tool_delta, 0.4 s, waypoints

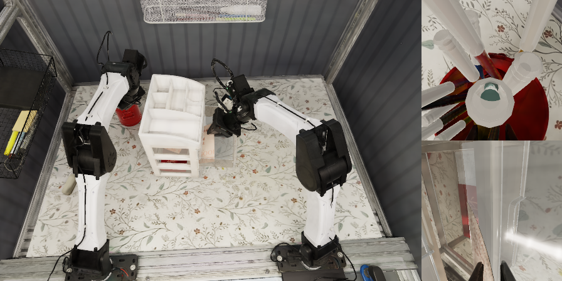R 6 735 490, -63 78 5, 78 63 -6, 13. L -308 730 618, -36 88 32, 67 0 74, 25. Camera 851, 0 85 53, 100 0 0

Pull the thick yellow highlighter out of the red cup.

R502489489523499499487 L501501497499499500499
